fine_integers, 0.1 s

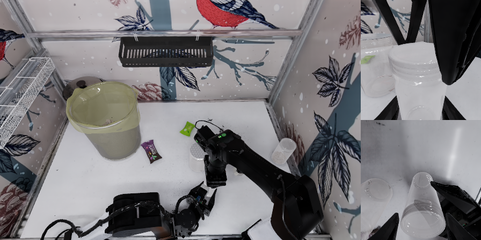R 215 -176 124, 2 0 -100, -100 -3 -2, 63. L 203 -167 57, 83 -56 -1, -56 -83 0, 54. Camera -128 -56 873, 65 0 -76, -1 -100 -1
21522,-17625,12405,-22437,21773,-146,6318,20335,-16727,5710,18940,-5737,18723,5385

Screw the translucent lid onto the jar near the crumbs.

21346,-17693,13729,-22285,21274,-268,6252,20150,-16808,5861,18941,-5766,18686,4563
